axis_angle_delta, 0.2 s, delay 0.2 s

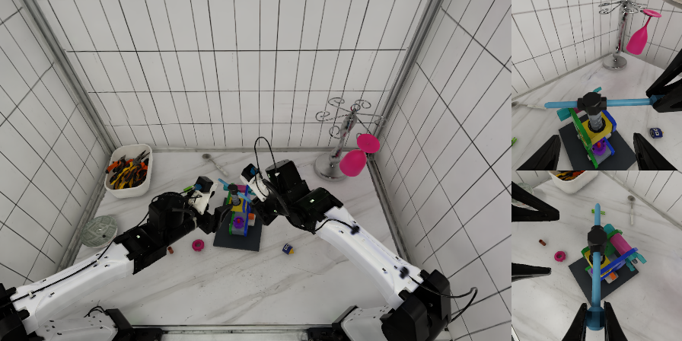R 298 -60 255, 48 53 -70, 74 -67 0, 16. L 305 39 257, 72 -61 -33, -65 -76 -2, 67. Camera -126 -65 893, 65 0 -76, 0 -100 -1

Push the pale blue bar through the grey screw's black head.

right position: 0.6 0.8 0.0; rotation: 0.74 -0.61 0.29 0.9; gripper: 0.0
left position: 0.0 0.0 0.0; gripper: 6.7
